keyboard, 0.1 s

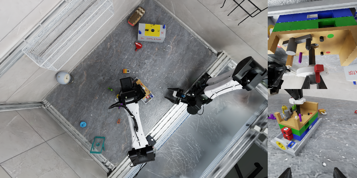R 229 856 34, -89 32 33, 35 0 94, 60. L 47 798 59, 43 87 25, -58 5 81, 11. Camera 928, 0 100 7, 100 0 0

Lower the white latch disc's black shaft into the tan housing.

R> x1 L> x11
